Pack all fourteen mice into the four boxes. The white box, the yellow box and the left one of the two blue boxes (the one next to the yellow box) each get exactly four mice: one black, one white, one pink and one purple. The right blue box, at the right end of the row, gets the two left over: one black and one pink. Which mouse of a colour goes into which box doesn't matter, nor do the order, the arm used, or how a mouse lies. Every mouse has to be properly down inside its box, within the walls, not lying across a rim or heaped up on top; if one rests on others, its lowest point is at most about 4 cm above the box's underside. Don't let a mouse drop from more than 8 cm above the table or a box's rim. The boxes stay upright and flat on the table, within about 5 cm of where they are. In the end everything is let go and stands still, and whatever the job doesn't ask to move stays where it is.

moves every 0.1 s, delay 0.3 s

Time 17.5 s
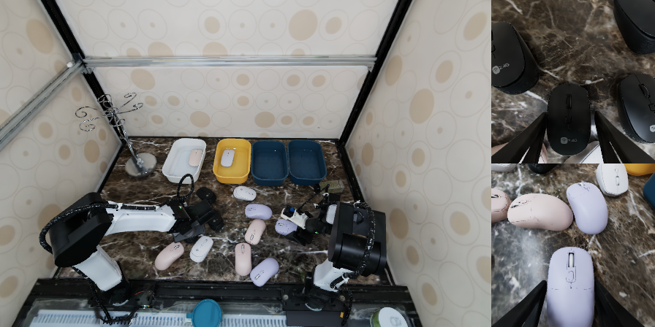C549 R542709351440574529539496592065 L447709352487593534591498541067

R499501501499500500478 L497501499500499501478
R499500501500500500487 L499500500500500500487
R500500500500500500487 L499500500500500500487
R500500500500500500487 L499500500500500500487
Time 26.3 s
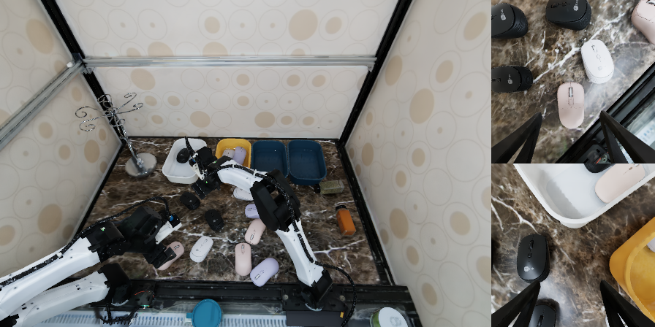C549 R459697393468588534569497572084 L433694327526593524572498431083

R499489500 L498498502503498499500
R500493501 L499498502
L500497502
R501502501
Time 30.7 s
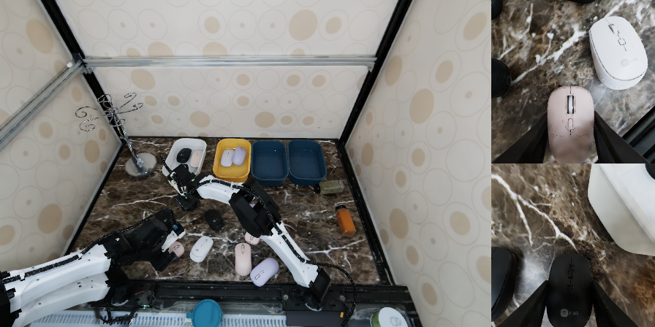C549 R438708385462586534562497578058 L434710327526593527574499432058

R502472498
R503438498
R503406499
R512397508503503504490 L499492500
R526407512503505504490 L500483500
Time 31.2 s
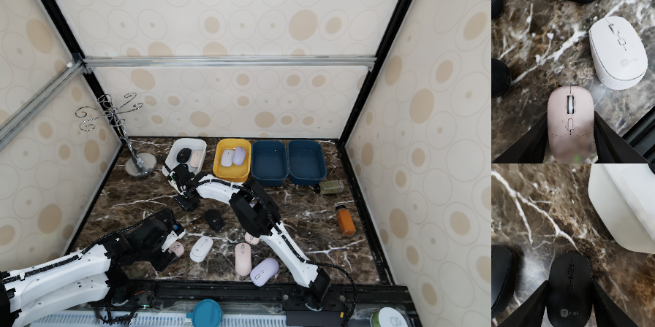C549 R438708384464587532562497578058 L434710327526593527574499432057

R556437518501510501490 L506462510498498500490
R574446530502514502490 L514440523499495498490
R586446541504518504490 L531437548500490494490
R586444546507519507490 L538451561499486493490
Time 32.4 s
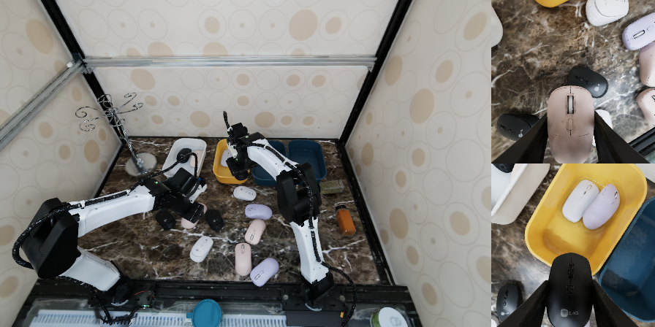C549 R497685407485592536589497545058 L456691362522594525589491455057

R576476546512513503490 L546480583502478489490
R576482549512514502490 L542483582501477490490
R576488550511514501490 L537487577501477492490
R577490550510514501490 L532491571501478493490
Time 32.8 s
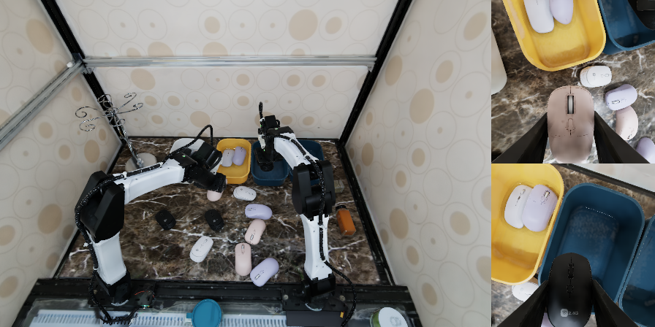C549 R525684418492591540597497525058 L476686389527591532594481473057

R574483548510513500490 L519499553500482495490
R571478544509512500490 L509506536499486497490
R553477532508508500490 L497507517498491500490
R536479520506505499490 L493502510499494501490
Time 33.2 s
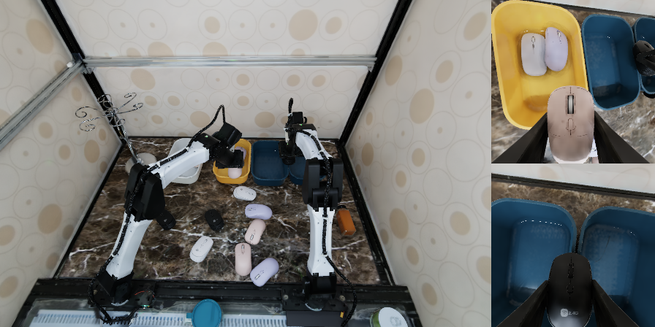C549 R551690432500590543600497505058 L493682413529587539596472490057

R516480507504502500490 L492497508500496500490
R503478504504499499490 L494493510502497499490
R498475504505498499490 L496493511503497499490
R499473506507498499490 L496496512503497499490
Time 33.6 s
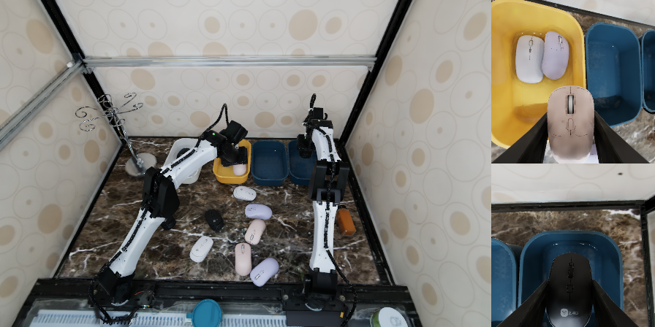C549 R570691441506589545600497492058 L495686417526589538596472498057

R499472508508498499490 L496496511503498499490
R499473507507498499490 L497498508
R499474507507498499490 L499498504
R499474507507499499490 L502498502
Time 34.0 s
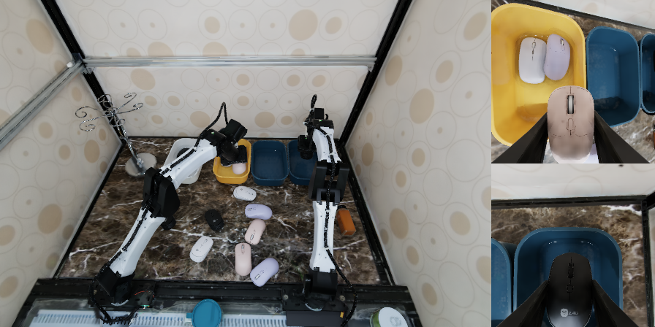C549 R571692440506590543600497492058 L494685419526588539596472500057

R499479505506499500490 L503499501
R499482504505499500490 L503499500
R499483503504499500490 L502500499
R499488501 L501501499
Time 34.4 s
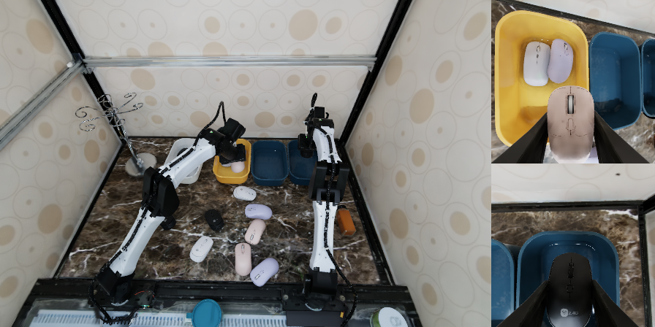C549 R571690441506589545600497493058 L493684420526588540596472501057

R500495501 L501501499
R500500500 L500501498
L500501498
R500502499 L499501499
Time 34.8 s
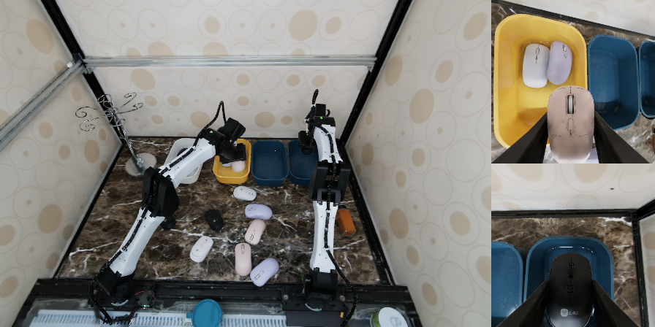C549 R571686442506587549600497494058 L493684421526587541596471500057

R500502499 L500500499
R500502499
R500502500
R500502500
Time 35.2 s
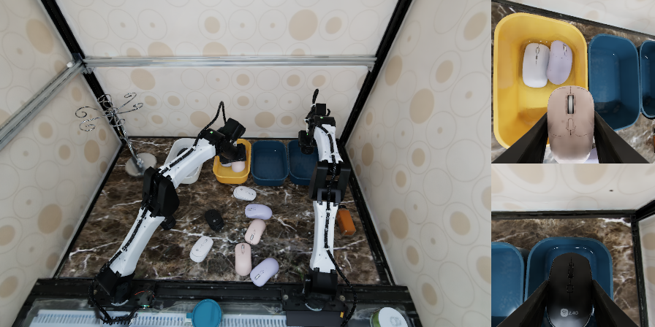C549 R571685442506587549600497494058 L493684421526587541596471500057

R500502499
R500505498
R500506498
R500506498
R499511499 L500505502
R499516500 L501510504
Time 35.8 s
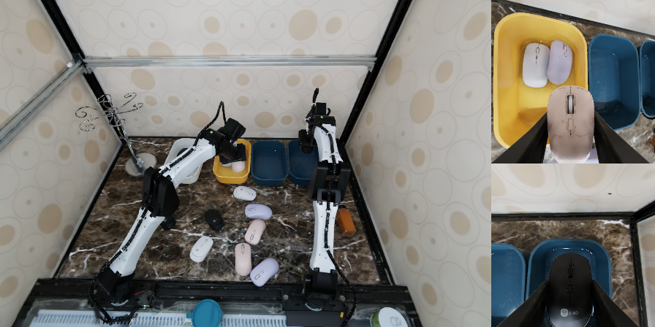C549 R571684443506586550600497494058 L493684421526587541596471500057

R498530503 L502523508499500500490
R498537507500498500490 L504537512
R497541511502498500490 L504547512
R497540514504497499490 L503547512499501499490
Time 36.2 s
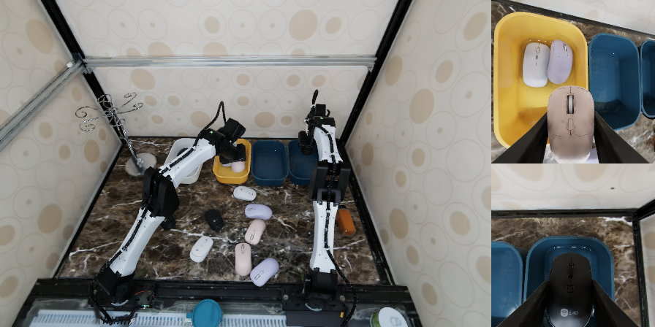C549 R571687442506588548600497494058 L493685421526587541596471501057

R498537514504498499490 L501538509
R499536512504498500490 L502530509501501498490
R499530510 L503522507502502498490
R500530506 L504514506502502497490
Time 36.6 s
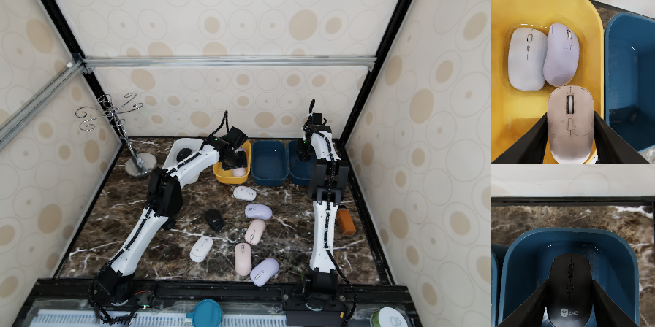C549 R570697442505588546600497495058 L494697422524589538596473502057

R500524505 L503510504502502498490
R501521504 L503506503
R501521502498500500514 L502502503501502498514
R500521501498500500509 L502501502501502498508
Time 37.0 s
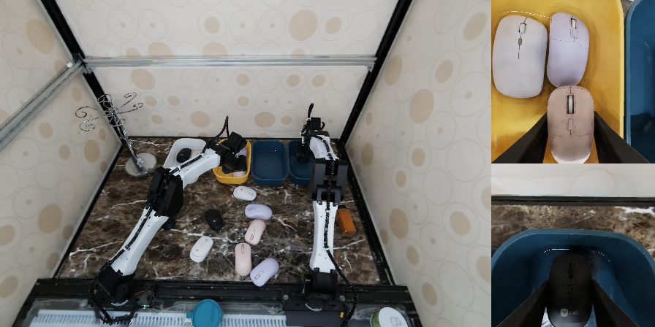C549 R569703444505586550600497496058 L494705423524589539596473502057

R500521500497500500506 L502502502500502498505
R500521500 L501503500
R501519499
R501511500 L499502500
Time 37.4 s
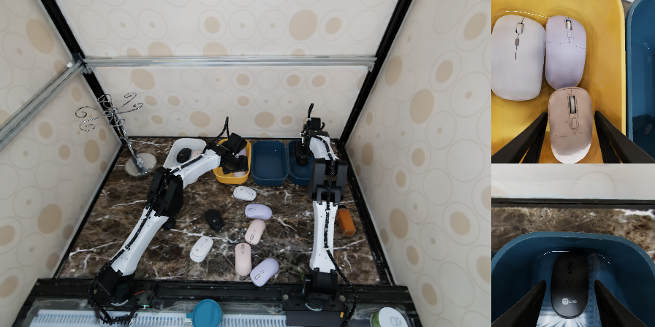C549 R570703445505586551600497496068 L494705424525588540596472501066

L499502499
R501486502502500499500 L500490499501500500500
R501477501503500499500 L500479498502499501500
R500455496504501500500 L500453497505498500500
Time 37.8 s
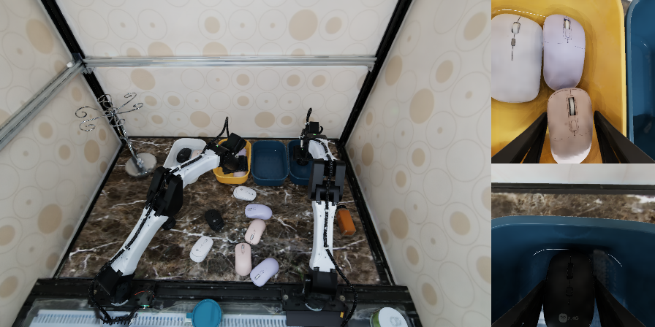C549 R569709444504588548600497497067 L494706424527588539596471500065

R499432492505501500500 L500428496508497500500
R490409478507503500500 L494405494512496500500
R483392466509505500500 L490388492515496500500
R469406445507508500517 L471406481511496503527
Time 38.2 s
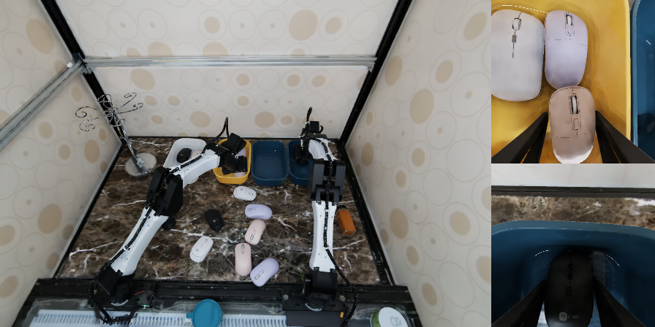C549 R569707444504588548600497497067 L493705423525589538596472500065

R461431430504511500517 L452436471506497507527
R457467421500514500509 L437477465500497511515
R459488423499516501500 L433500469498498512500
R463495426500518501500 L445502483500498509500
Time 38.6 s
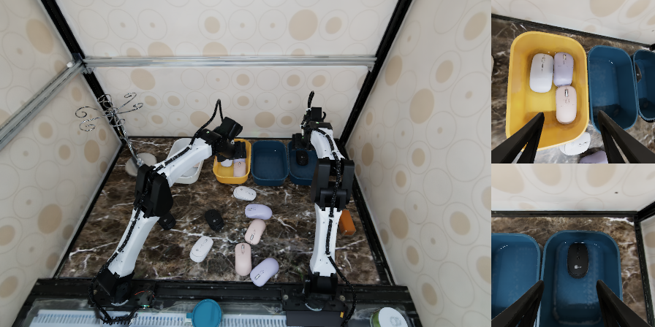C549 R562680434505584555600497495078 L489678421525584548596471499084

R466493428502519501500 L461496492502498506500
R467492428503520501500 L483486500505499503500
R467493427503521501500 L494482501506500501500
R468504426502521501500 L499481502506500500500
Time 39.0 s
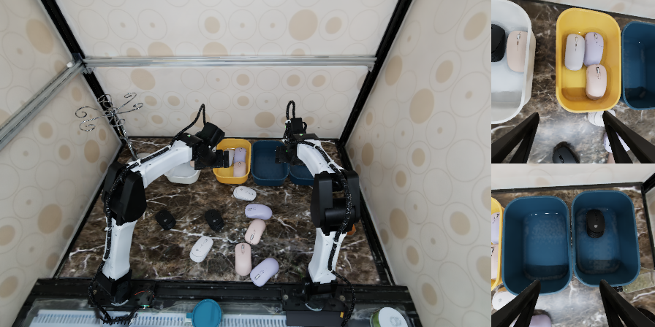C549 R544677408510587549599496487083 L469681410514590541599483503091

R471516422501522500500 L498482501505499500500
R473529420499523500500 L498483501505499500500
R474535420499524499500 L498483500504499501500
R478532427500524500500 L498485500504499501500
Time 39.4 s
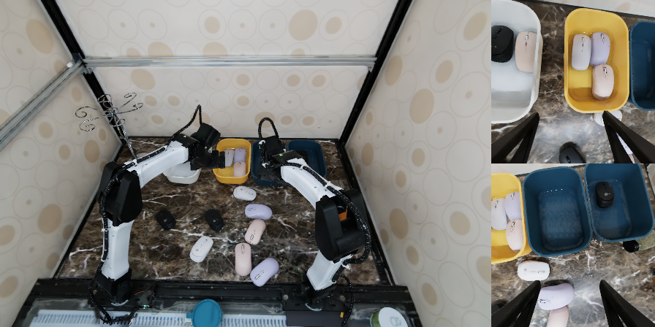C549 R529677389513586550598498478083 L467682410513590542599484502091

R481528432502523500500 L500490500
R493520450502521499500 L501496499
R502515464502519497500 L502499499
R514509481502515496500
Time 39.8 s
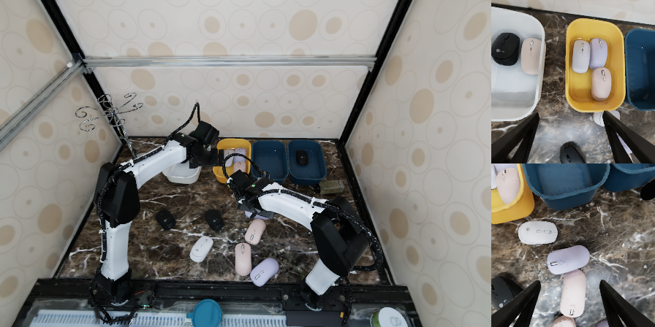C549 R510688361518588544594498467083 L466678410513588546599484503091

R519504490502511495500
R520501495502508494500
R519500495501505494500
R519500495501504493500
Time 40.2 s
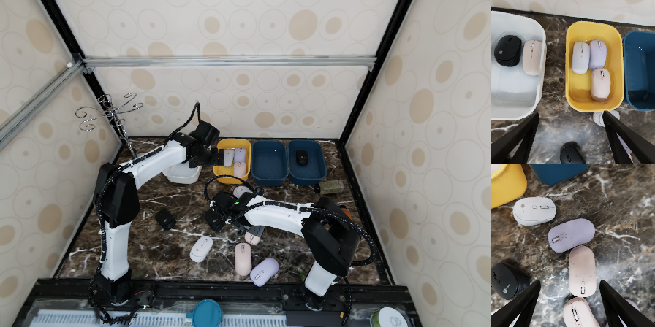C549 R503693351520588542589501455083 L466677410512588546599485502091

R518501495501503493500
R516500496501502494500
R511499497500501496500
R505497499
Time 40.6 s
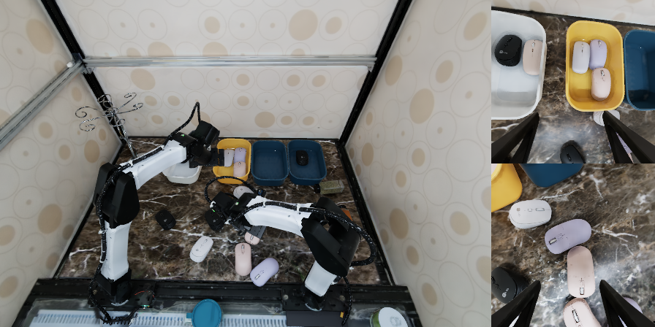C549 R505693350523588542587501451083 L466677410512588546599485502091

R502497500 L500502500
R500497501 L500502500
R499497501 L500502500
R499498501
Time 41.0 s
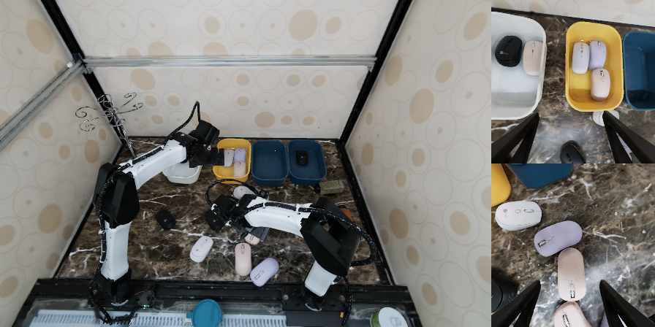C549 R508694349528587541587496450083 L466677410512588546599485502091

hold
hold
hold
R499506501500499500500
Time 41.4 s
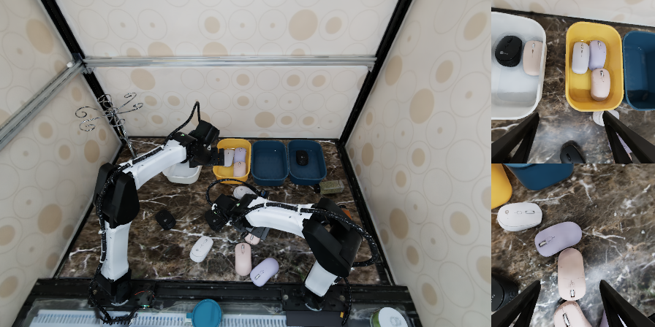C549 R508693349527587542587497450083 L466677410512588546599485502091

R499512501500497500500
R499526501500495500500
R499537502500493500500
R496539503501493501500
R493537505501494502500
R491528506501496502500
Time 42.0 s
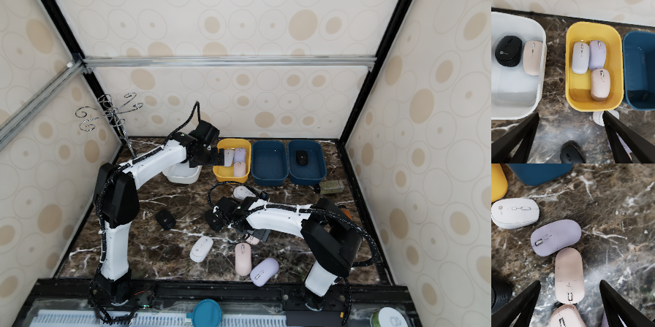C549 R510697348527587542588496452083 L466677410512588546599485502091

R491520507501497502500
R492513506501498502482
R495510503500499501482
R498508502500499500490
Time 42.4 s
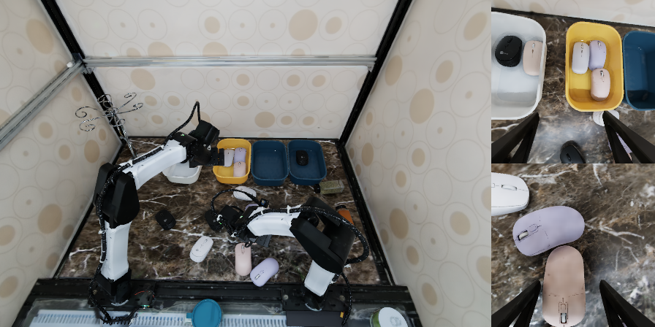C549 R510706348525586544590496456083 L466677410512588546599485502091

R499508501
R500508500
R500508500
R501506500499500499478
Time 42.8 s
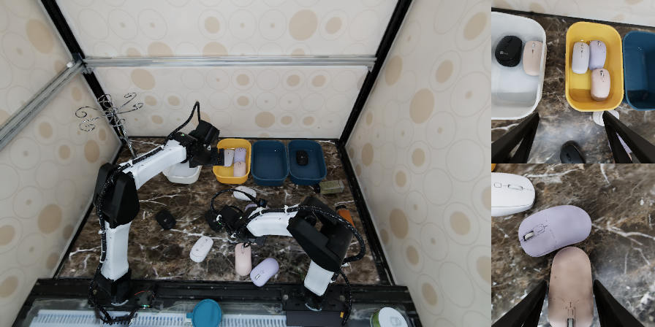C549 R508707349523586545590498457066 L466677410512588546599485502091

R500503500499500500478
R500500500499500500487
R500501500499500500487
R500500500499500500487
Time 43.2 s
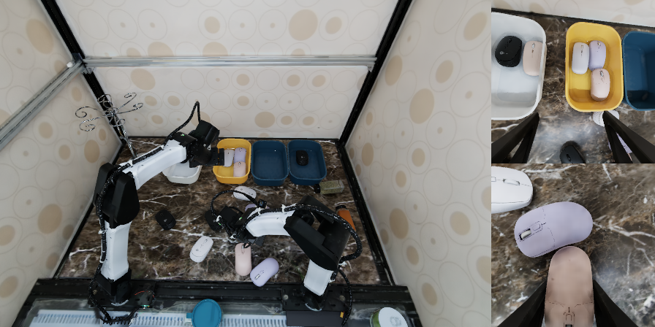C549 R508709349524586545590497457058 L466677410512588546599485502091

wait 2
R500490499
R500479499
R501455505500499501490
R500431511501499503490
R502429533503496505490
R507441549502493504490
R513463566501489503490
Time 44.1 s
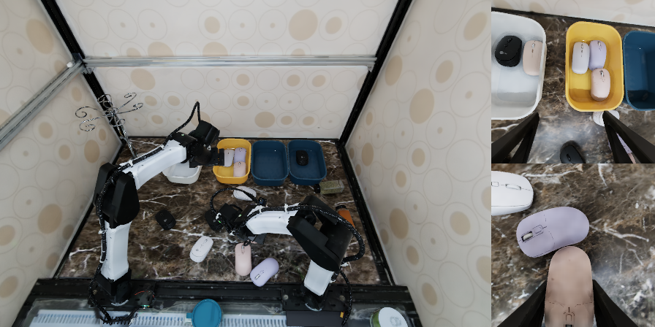C549 R509704350525587544590496458058 L466677410512588546599485502091

R510474576500485503490
R502481585501482505490
R494482592504480508490
R491482595505479510490
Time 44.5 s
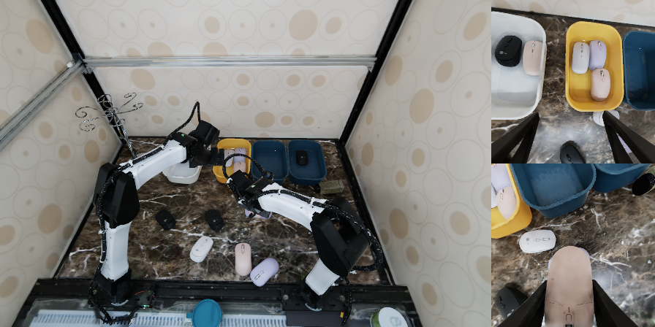C549 R512687365520586547590502457058 L466677410512588546599485502091

R491481596506479511490
R491482597507479512490
R491484595507480512490
R491489588506481512490
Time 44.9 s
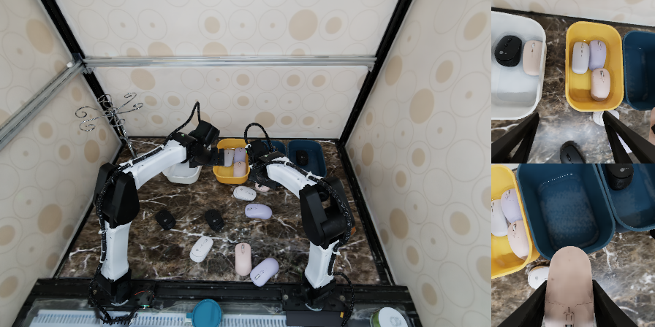C549 R519685396510588546594506467058 L466677410512588546599485502091

R491493581504481511490
R490495557502484509490
R489496537501487507490
R488496511499490505490
